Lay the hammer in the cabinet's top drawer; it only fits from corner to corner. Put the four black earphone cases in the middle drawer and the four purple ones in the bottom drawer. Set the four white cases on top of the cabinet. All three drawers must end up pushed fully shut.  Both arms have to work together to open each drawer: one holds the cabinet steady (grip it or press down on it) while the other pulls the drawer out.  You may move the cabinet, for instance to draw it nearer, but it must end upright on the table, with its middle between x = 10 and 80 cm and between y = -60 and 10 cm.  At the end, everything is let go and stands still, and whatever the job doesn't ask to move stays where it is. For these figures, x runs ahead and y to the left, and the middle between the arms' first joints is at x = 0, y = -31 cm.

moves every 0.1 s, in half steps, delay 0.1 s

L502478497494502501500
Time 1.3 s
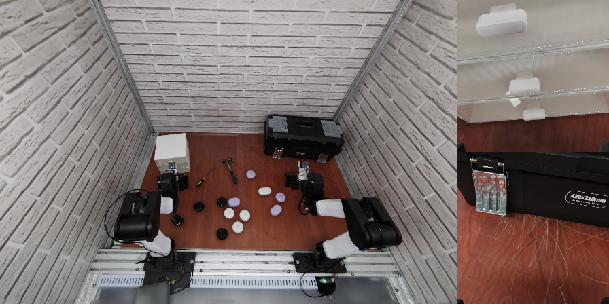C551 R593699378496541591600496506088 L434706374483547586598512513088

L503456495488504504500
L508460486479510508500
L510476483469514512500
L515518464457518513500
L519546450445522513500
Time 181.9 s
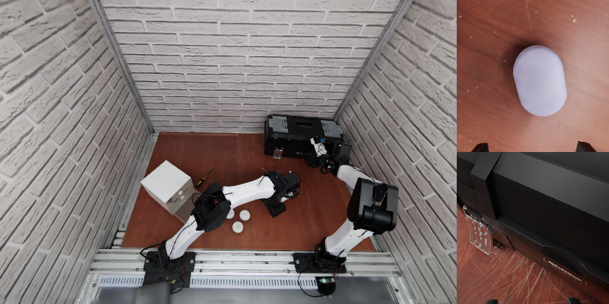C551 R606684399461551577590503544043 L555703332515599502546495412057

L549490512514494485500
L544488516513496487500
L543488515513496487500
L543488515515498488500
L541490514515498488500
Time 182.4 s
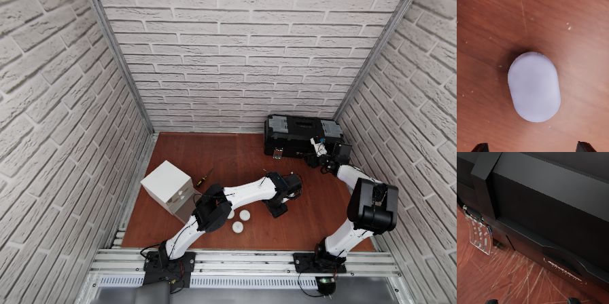C551 R606684399461551577590503544043 L557703332516599503548495412057

L537492513512498488500
L525494509508498491500
L514496508505498496500
L506498506
hold
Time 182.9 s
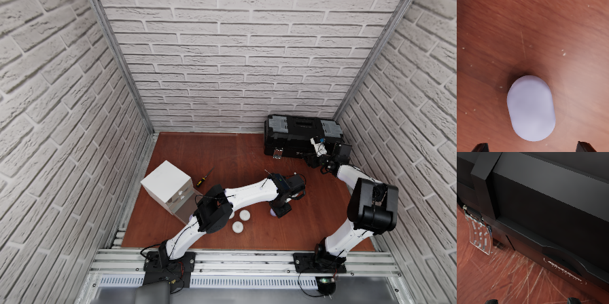C551 R606684399461551577590503544043 L561702333521597509549497413057

hold
L497502498
L497500498
L498502496
L497502498
L497502498
L497502498
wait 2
L503522499500500500509
L508540502500500500509
L510546504500500500506
L509550505
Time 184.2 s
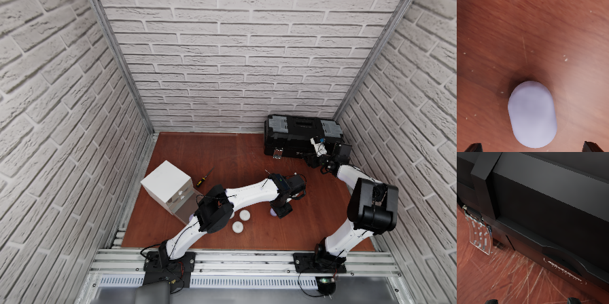C551 R606684399461551577590503544043 L562703334521597509549498413066

L507544504
L509536505
L509530505499498497500
L509528505
L504528505
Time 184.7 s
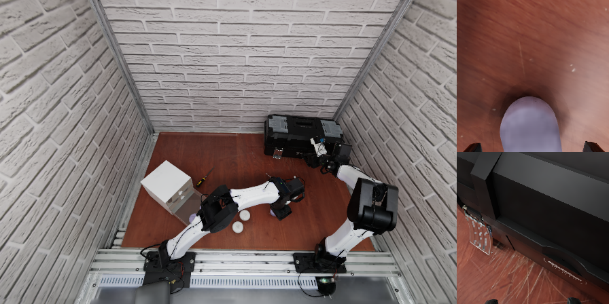C551 R606684399461551577590503544043 L563710334520598509549498413066

L504528505
L502528504
L502524504
L501520503
L499514502
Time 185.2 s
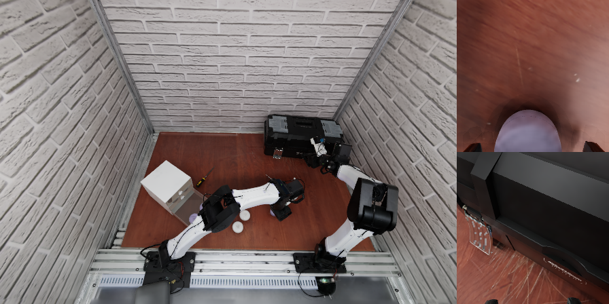C551 R606684399461551577590503544043 L564713335521597509549498413066

L499512502
L497510501
L497510501
L497508501
hold
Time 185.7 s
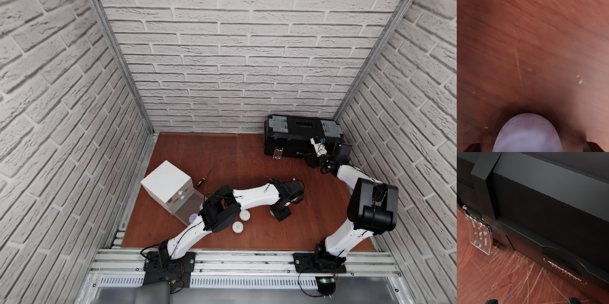C551 R606684399461551577590503544043 L564715335520597509549498413066

hold
hold
hold
hold
L500500500500500500460
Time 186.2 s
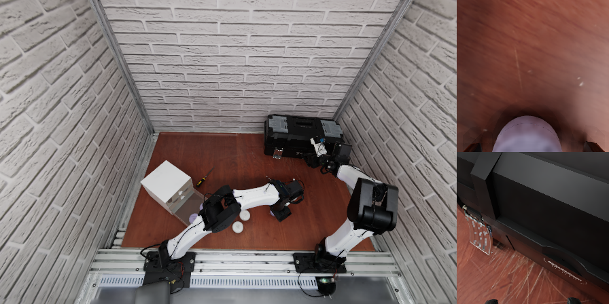C551 R606684399461551577590503544043 L564715335521597509550498413066

L500498500500500500460
L500498500500500500460
L499498502502500501460
L499498502502500501460
L500500500500500500460
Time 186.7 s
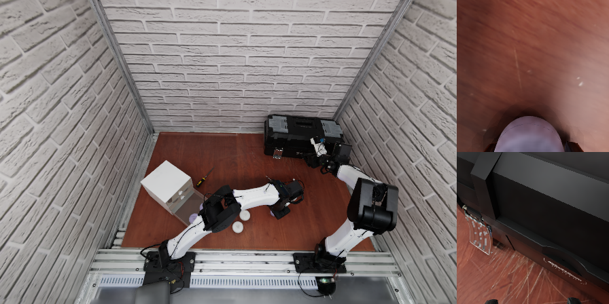C551 R606684399461551577590503544043 L564715335521597509550497413042

L486466503
L472432507
L442410521504510505490
L418390539506518506490
L409394549509526505490
L407414548510530506490
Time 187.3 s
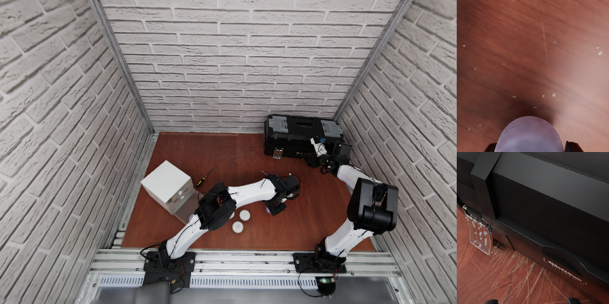C551 R606684399461551577590503544043 L557708338518598508547499412042

L409442538508534510490
L411460527506538513490
L412462525506540513490
L413454526508540510490
L410450524509540508490
